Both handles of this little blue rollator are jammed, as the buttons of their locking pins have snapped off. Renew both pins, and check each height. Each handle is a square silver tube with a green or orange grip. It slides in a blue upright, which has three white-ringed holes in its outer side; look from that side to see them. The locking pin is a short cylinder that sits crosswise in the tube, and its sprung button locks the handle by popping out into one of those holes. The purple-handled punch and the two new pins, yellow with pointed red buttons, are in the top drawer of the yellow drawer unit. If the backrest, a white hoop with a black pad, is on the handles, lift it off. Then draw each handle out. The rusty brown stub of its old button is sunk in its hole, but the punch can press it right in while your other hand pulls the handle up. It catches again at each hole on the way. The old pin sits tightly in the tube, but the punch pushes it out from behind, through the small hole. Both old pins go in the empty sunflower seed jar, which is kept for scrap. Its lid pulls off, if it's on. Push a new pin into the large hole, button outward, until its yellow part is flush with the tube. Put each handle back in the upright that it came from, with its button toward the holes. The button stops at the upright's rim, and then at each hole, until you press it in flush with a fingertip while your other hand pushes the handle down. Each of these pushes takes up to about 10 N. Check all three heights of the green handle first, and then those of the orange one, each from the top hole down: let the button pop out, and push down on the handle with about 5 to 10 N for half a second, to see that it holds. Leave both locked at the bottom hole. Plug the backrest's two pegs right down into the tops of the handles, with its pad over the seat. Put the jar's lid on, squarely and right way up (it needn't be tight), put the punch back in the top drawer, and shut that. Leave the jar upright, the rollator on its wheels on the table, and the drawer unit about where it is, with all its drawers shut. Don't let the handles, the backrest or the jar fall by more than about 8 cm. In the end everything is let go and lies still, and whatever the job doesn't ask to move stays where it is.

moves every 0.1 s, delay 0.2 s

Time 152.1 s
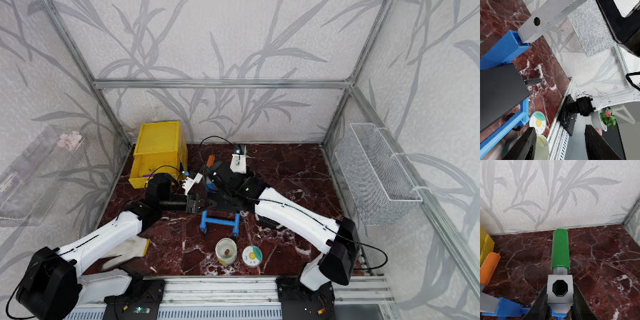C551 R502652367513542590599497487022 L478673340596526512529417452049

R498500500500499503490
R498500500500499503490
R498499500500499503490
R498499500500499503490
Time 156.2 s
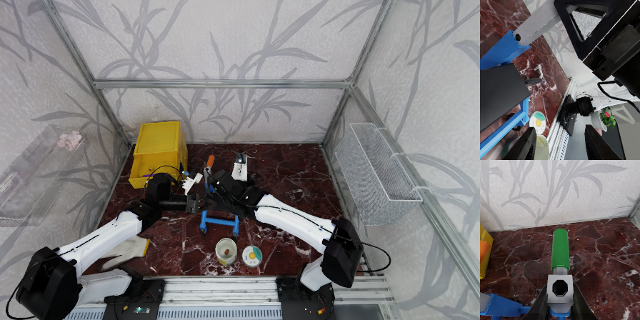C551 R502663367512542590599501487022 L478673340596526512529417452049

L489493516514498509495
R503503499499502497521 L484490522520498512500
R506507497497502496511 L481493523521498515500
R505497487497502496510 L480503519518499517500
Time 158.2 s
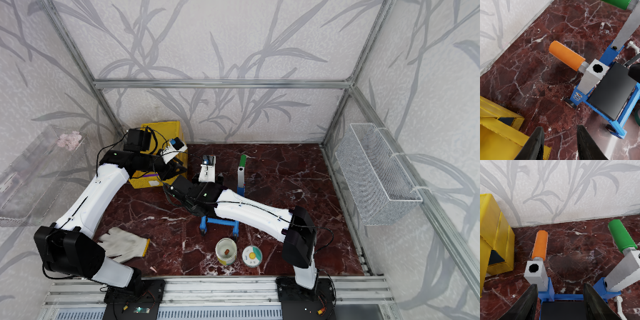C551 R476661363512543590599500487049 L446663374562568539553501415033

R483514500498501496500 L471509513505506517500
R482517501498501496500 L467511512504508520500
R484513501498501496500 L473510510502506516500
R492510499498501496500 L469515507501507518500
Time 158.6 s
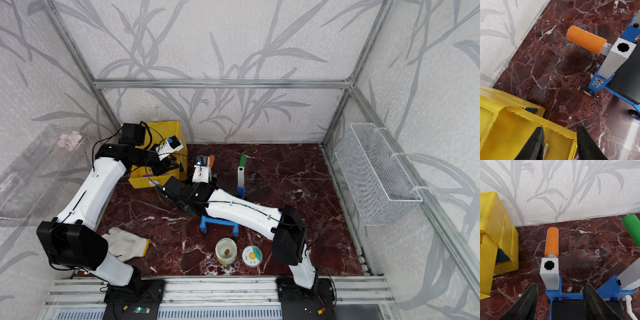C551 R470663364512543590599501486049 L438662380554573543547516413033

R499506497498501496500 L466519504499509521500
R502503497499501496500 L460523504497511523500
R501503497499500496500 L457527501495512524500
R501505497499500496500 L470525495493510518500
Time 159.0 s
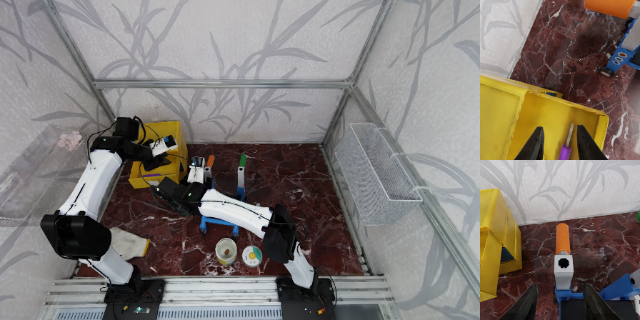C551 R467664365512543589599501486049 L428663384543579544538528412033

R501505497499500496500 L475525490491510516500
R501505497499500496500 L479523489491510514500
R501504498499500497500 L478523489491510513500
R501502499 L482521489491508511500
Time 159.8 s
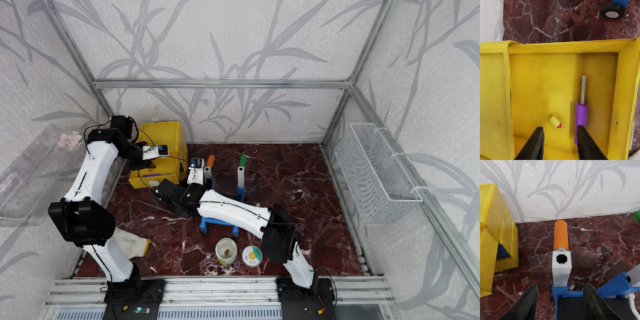C551 R467666364514543589599497486049 L413671384526591533516529406033

L491516490492504505500
L491515491492504505500
L491514491492504505500
L493513492493503504500
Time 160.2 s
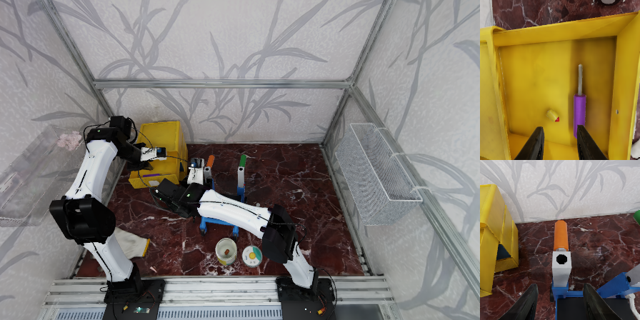C551 R467666364514543589599497486049 L410673384523593529511527404033

L495512492493502502500
L498511492494501501500
L498510492494501501500
L499510493494501501500
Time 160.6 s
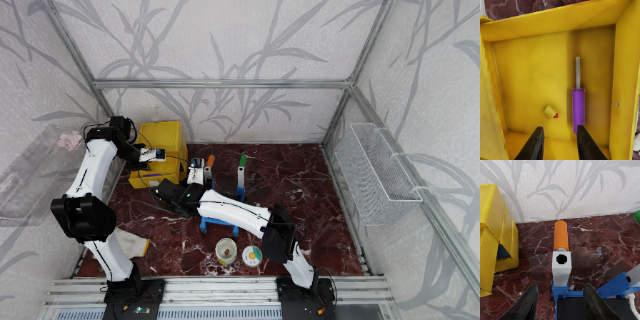C551 R467666364514543589599497486049 L408674383521594527508526404033

L499510493494501501500
L499509494495501501500
L500506496497500500500
L500502497
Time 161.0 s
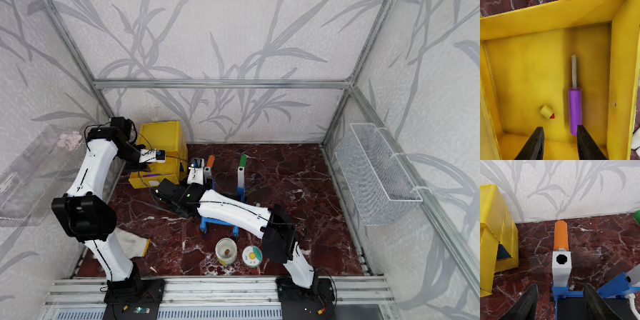C551 R467666364514543589599497486049 L408675382521595524507523403033

L500501498
L500501498
hold
R499504512 L503512497494498499500
R499507523501498502500 L506523494487496499500
R502512528500498500500 L507529494485496499500
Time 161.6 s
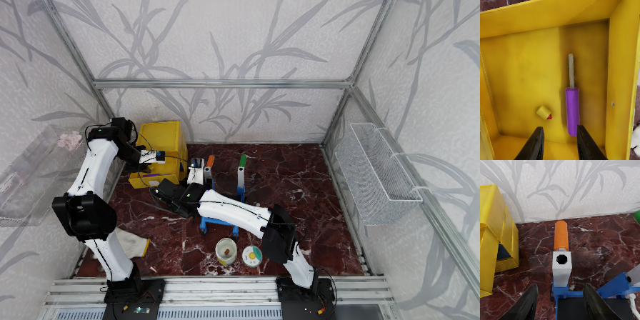C551 R467665364514543589599498486049 L408676382520595523507522403033

R507518528498499498500 L508530496485497499500
R505512517498499499494 L508521499489498499500
R501509506497498499494 L508514500491499499500
R499510501497497498489 L507506502495500499494
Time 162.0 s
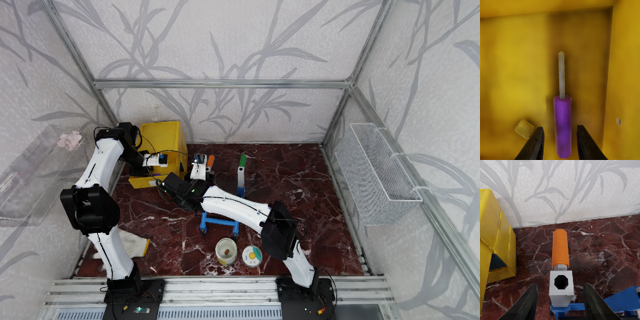C551 R469667372515541590599499484048 L408686381521597509511507401033

R498510498497497498492 L506501502498500499494
R498510498496497498488 L506498501499500500492
R499508498496497499488 L506497501500500500495
R498508498497497499488 L506497501
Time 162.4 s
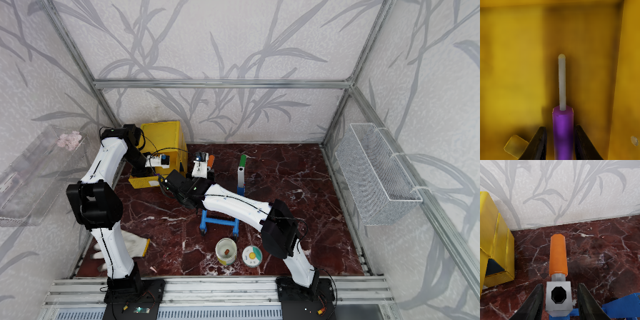C551 R469668373515541590599499483035 L408689381522598504511501401027

R499508498497498498491 L506498501
R500507499497498498494 L506498501
R500506498497498498500 L505498501
R500506498497498498500 L503499500
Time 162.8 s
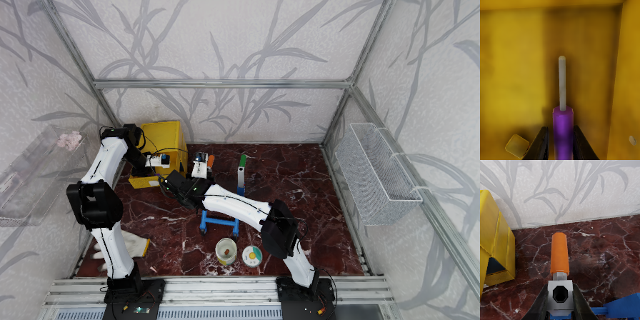C551 R469668373515541590599500484022 L409688381522598504511502401024

R501506498497499499500
R501506498497499499504 L500501500499500500494
R501505499 L500501500500500500494
R501505499 L500501500500500500490
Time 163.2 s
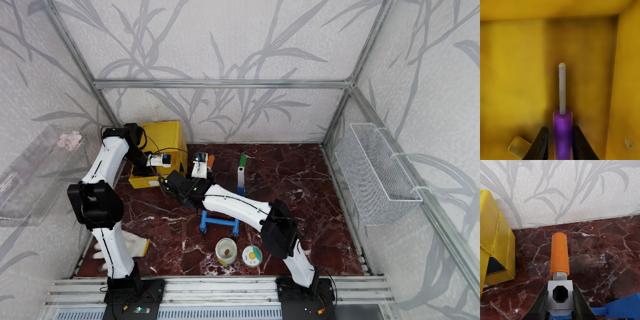C551 R469668373514541590599499484022 L410688381522598504511502401022

R501505498 L500500500500500500493
R500504498 L500500500500500500495
R500504499 L500500500500500500495
R500504499 L500500500500500500495
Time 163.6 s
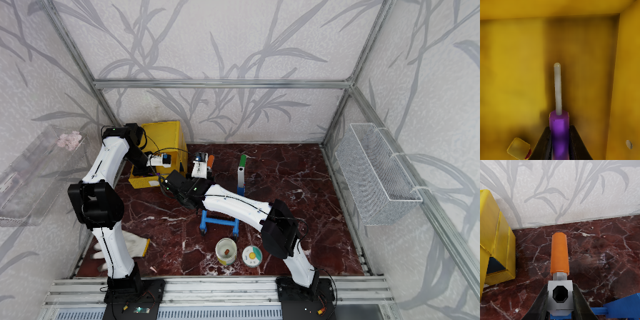C551 R469668373514542590599500485022 L410688381522598504511501401016

R500504499 L500500502501500500504
R500504499 L499500503
R500504499 L497487505509500501500
R500504499 L495474507516501502500
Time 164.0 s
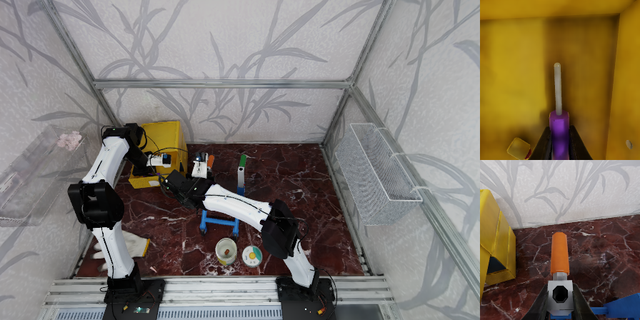C551 R469668373514542590599500485022 L410688381522598504511501401016

R501504499 L496474505515501501500
R500503499 L495466504518501502500
R500503499 L495466504518501502500
R500503499 L495469502516501502500
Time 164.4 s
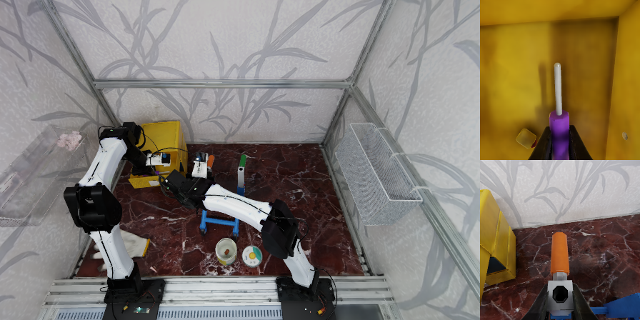C551 R469668373514542590599500485022 L410684382521597512511509401016

R500503499 L495475503513501501500
R500503500 L495478503512501501500
R500503500 L494482501510500501500
R500503500 L494482499509500501500
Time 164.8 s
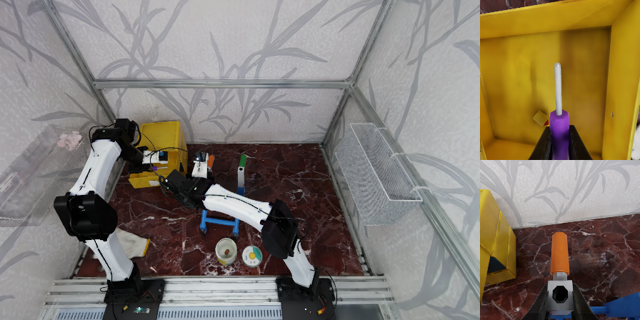C551 R469668373514542590599500485022 L410677382520595523511521403016

R500503500 L494480499509500501500
R500503500 L494480499509500501500
R500503500 L493481499509500501500
R500503500 L493482498509500501500
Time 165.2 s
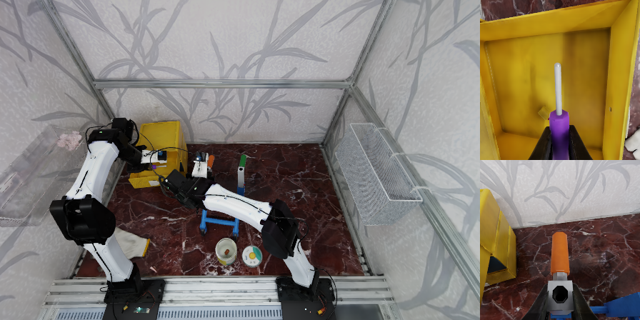C551 R469668373514543589599500485022 L409674382519594527510526404016

R500503500 L494485499508500501500
R500503500 L495487500507500501500
R500502500 L495489501506500501500
R500502500 L495491501505500501500
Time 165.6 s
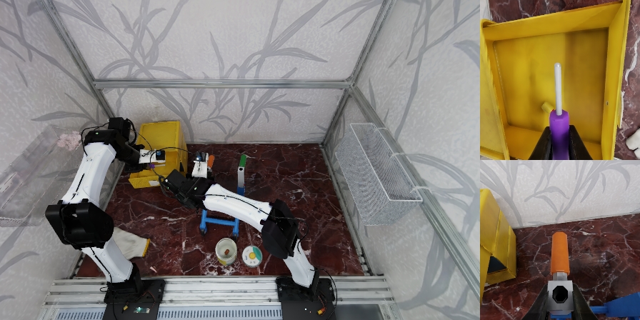C551 R469668373514543589599500485022 L409672381519593531510529405016

R501502500 L495491501505500501500
R501502500 L495491501505500501500
R500502500 L496492501505500501500
R501502500 L497493501503500500500
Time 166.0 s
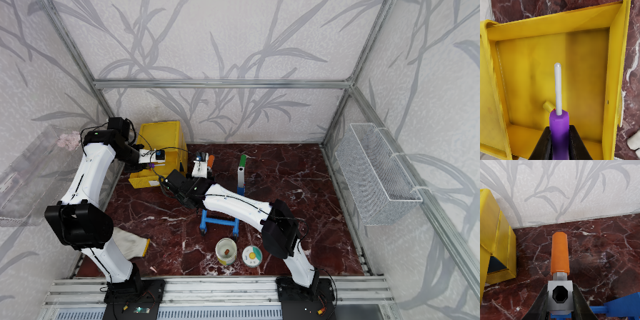C551 R469668373514543589599500485022 L409671381519593532510530405016

R501502500 L499497501
R500502500
R500502500
R501502500
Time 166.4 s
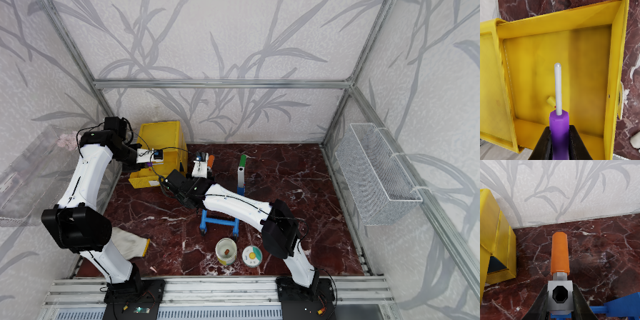C551 R469668373514543589599500485022 L408669381518592535510534406016

R501502500
R500502500
R500502500 L496489493509499498490
R501502500 L492477484517497497490
R501502500 L492473470522496496490
R501502500 L497468465526497496490
R500502500 L502478479520499497490
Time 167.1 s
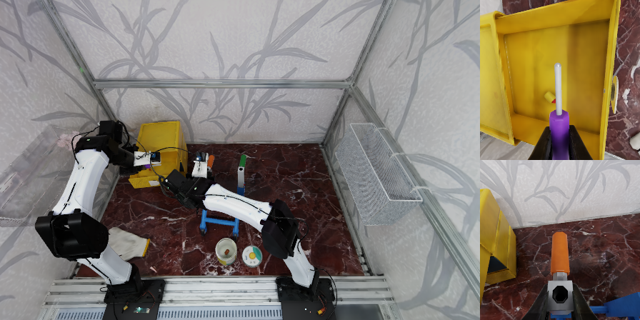C551 R469668373514543589599500485022 L405668377518589541513539409016

R500502500 L508495483517501497490
R501502500 L512509483515501496490
R501502500 L510514485510501496490
R500502500 L513511488511501497490
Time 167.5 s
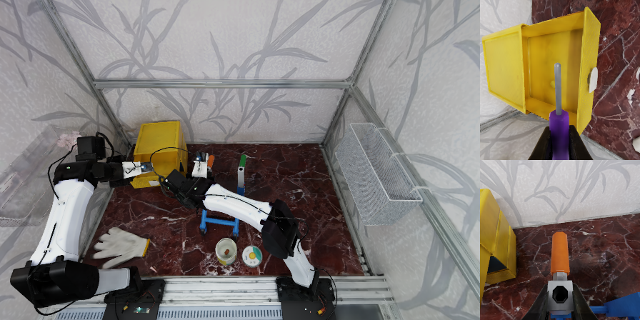C551 R469668373514543589599500485022 L405662366518578560515558420016

R500502500 L516513493513501497490
R501502500 L518522491510501497490
R501502500 L522525494509503497490
R500502500 L523523501511503497490
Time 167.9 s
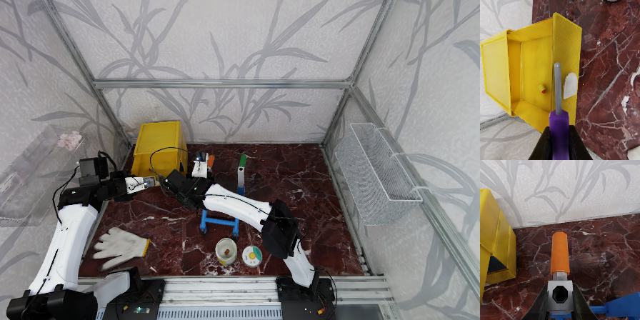C551 R469668373514543589599500485022 L409669358520573566516564424016

R500502500 L523526503511503497490
R501502500 L525527507512503497490
R500502500 L526523513515502498490
R500502500 L521514515514501498490
